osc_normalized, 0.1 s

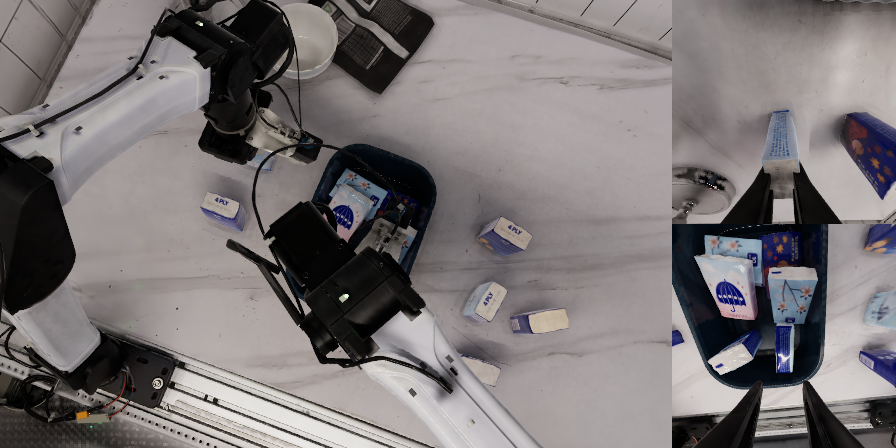R 206 -9 115, 16 -2 -99, -15 -99 0, 40. L 357 216 61, -1 1 -100, -100 0 1, 18. Camera 145 0 751, 20 7 -98, 34 -94 0

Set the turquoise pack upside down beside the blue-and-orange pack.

[-0.001, -0.004, -0.002, -0.004, 0.000, -0.003, 0.12, -0.010, 0.004, -0.002, 0.009, 0.007, -0.004, 0.66]
